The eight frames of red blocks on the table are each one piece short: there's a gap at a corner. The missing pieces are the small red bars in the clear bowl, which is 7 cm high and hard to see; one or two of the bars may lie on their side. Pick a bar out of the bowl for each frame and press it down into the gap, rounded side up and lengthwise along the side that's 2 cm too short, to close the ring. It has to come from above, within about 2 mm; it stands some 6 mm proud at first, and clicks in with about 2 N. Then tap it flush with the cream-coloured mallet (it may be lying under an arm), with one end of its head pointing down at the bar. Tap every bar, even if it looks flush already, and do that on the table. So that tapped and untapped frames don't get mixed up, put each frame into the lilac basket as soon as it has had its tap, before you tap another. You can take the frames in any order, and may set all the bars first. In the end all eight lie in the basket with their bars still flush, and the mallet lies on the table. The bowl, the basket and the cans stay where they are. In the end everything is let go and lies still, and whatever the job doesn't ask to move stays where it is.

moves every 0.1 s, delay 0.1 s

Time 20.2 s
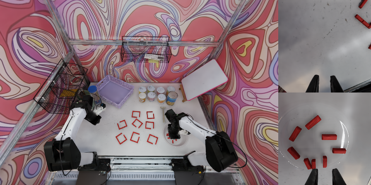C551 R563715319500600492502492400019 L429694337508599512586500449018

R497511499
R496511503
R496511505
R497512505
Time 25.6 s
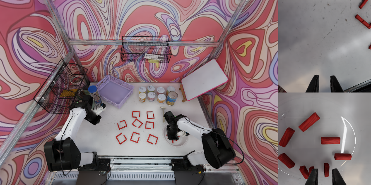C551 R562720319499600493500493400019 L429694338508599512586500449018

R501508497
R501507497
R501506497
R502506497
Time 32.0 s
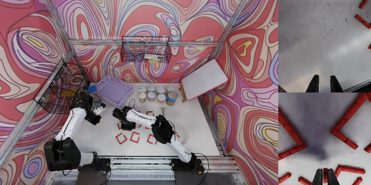C551 R486719333506600498600494498006 L429694338508599512586500449019

R494512500
R494510500
R494508500
R495506500
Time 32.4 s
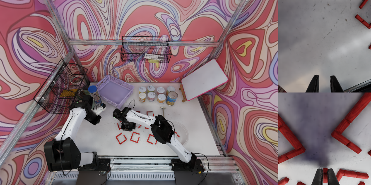C551 R486721333506600498600494498006 L429694338508599512586500449019

R495506500
R496506499
R496505499
R496505499
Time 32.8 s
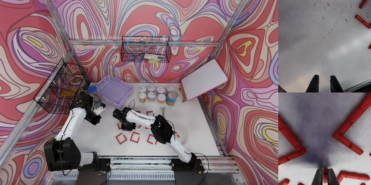C551 R486721333506600498600494498006 L429694338508599512586500449019

R497503499
R498501499
hold
hold
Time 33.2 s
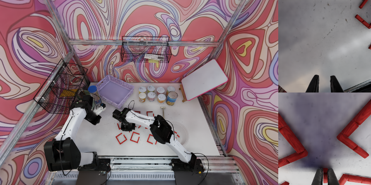C551 R485722333505600498600495500006 L429694338508599512586500449019

hold
hold
R499499500500500500514 L500501500499502501518
R499499500500500500513 L501501499499504501518
R501492500501500501510 L503501499498507502509
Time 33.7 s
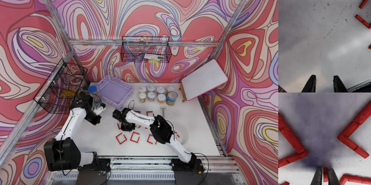C551 R485722333505600498600495500013 L429694338508599512586500448031

R502485500502500502500 L506501499497510502500
R514477498503500502500 L513503498496514503500
R524468497505500503500 L520505495495517503500
R533461498506500504514 L524507493495517503500
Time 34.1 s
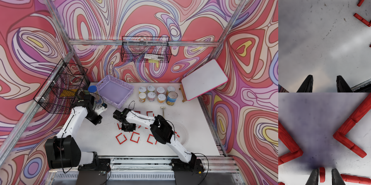C551 R488723332507600497600493500018 L431695338507599510581501441036

R534458503508501506514 L524507492495516503500
R533462506508501507507 L523508492495514504500
R537469508507501506500 L525510491495514504500
R539473508507501505500 L527511491495514504500
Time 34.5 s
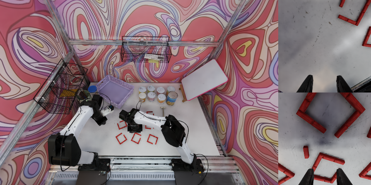C551 R499713328504600500600496501031 L440697338505600506570501428036

R538474507507500504500 L528511491496513504500
R538473506507500504500 L529513491496512504500
R539474505507500504500 L531514492497512504500
R540475504506500504500 L531514493497511504500
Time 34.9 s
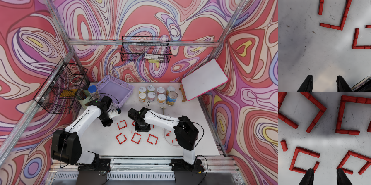C551 R512708327502600502600498500031 L450700336502600502557500418036

R542477504506500503500 L532515493497511504500
R542478503506500503500 L532514494498511505500
R542480502505500502500 L532512496499510504500
R543481501505500502500 L532511498500510504500
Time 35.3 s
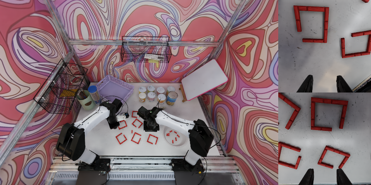C551 R525703327500600504600500499031 L460704333498600498544499410036

R545482500505499502500 L531510498500510504500
R547484498505499501500 L530511498500510504500
R547487497505499501500 L529511497499511504500
R547491497505499501500 L527511497499511504500
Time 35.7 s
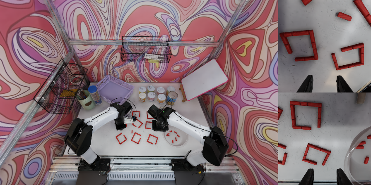C551 R539698326497600507600503498031 L471708332494600497531499405036

R546494496504498501500 L525510497500511504500
R542506496504498501500 L522510496500512505500
R535516497505498502500 L520509497500513505500
R528523497504497502500 L517509497500513505500
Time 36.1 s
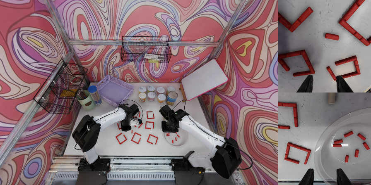C551 R554699324497600509600503497031 L480711331490600497520499402036

R515513503505497503500 L510506498500510504500
R504511508507497504500 L505505497500509503500
R498511509507498505500 L503503498500508503500
R498514507506499504500 L503504498499508503500
